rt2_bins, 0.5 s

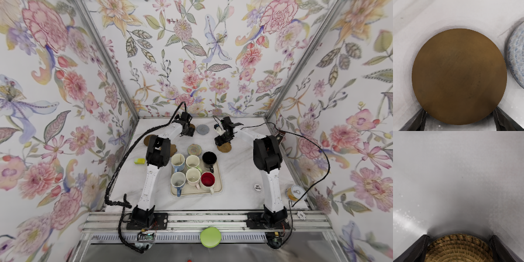R 487 -125 14, 27 18 -95, 54 -84 -1, 78. L 576 132 14, 47 -12 -88, -24 -97 0, 78. Camera -62 60 793, 64 0 -77, 0 -100 0

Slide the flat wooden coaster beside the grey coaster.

0 116 118 131 124 136 127 45 134 126 126 128 127 127 47
